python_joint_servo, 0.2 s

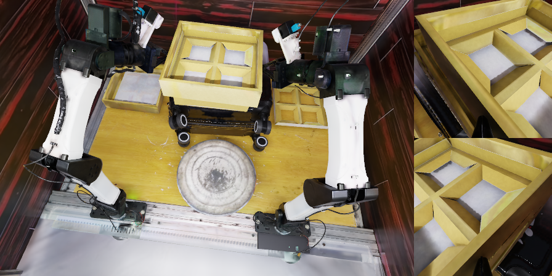R joints 8 92 122 -70 -34 -10, 351 -155 434, 55 65 -52, 65 -73 -23, 0. L joints -14 94 124 -64 31 5, 372 126 437, 57 -66 -50, -65 -73 22, 0. Camera -132 -25 914, 46 3 -89, 8 -100 1
right.servo_j([0.138, 1.599, 2.133, -1.222, -0.599, -0.168])
right.gripper.move(0.000)
left.servo_j([-0.246, 1.644, 2.161, -1.125, 0.537, 0.084])
left.gripper.move(0.000)

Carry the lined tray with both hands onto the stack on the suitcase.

right.servo_j([0.156, 1.728, 2.224, -1.060, -0.772, -0.124])
left.servo_j([-0.256, 1.747, 2.213, -0.971, 0.748, 0.052])
